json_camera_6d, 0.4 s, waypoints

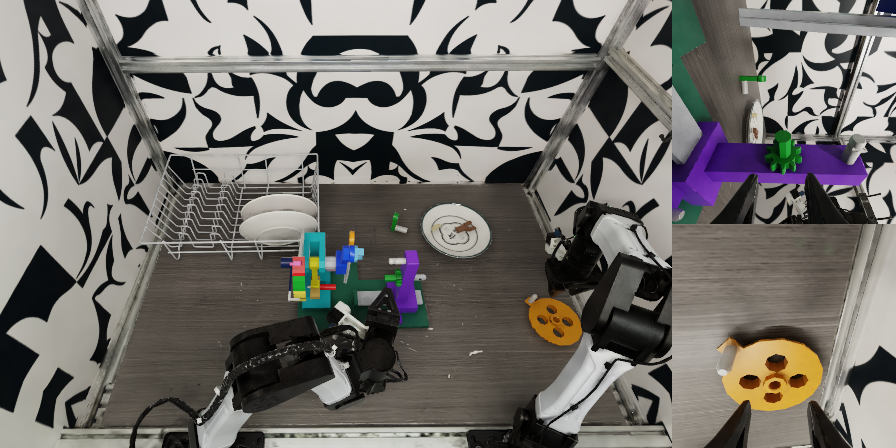R 537 159 908, 11 68 72, 99 -8 -8, 40. L 112 165 851, 24 -74 63, 1 -64 -76, 32. Camera 887, 1 -63 -78
{"right": {"position": [0.537, 0.159, 0.908], "rotation": [-0.003, -0.726, 0.688, 0.994, -0.076, -0.075], "gripper": 0.040}, "left": {"position": [0.112, 0.165, 0.851], "rotation": [-0.972, -0.188, 0.144, 0.012, -0.645, -0.764], "gripper": 0.032}}

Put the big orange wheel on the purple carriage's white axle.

{"right": {"position": [0.511, 0.151, 0.910], "rotation": [0.503, -0.718, 0.481, 0.860, 0.362, -0.359], "gripper": 0.039}, "left": {"position": [0.112, 0.165, 0.851], "rotation": [-0.971, -0.189, 0.144, 0.012, -0.645, -0.764], "gripper": 0.033}}
